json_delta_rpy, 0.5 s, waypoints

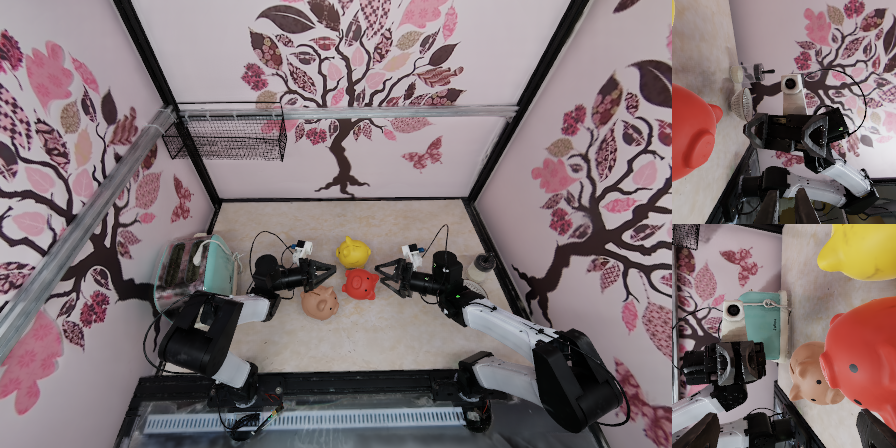R 261 -82 178, 38 89 -27, 4 -30 -95, 82. L 269 65 198, 20 -98 -1, -7 -2 100, 9. Camera -135 62 883, 65 -1 -76, -2 -100 0

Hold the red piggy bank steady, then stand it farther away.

{"right": {"position": {"x": -4.2, "y": -8.2, "z": -25.9}, "rotation": {"roll": -12.1, "pitch": -21.2, "yaw": 9.5}, "grip": 1.00}, "left": {"grip": 0.09}}
